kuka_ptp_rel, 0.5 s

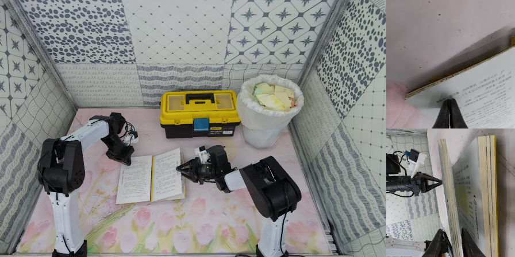R joints 24 109 43 34 -46 67, 335 -15 68, 24 90 -36, -11 -34 -93, 23. L joints -8 125 96 -64 12 14, 395 218 26, -10 -20 -97, -35 -91 22, 0. Camera -111 -64 884, 63 0 -78, 0 -100 0

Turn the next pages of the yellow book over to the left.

R: PTP_REL {A1 0.24, A2 -0.23, A3 -0.27, A4 0.23, A5 0.24, A6 0.18}
R: GRIP(23.0)
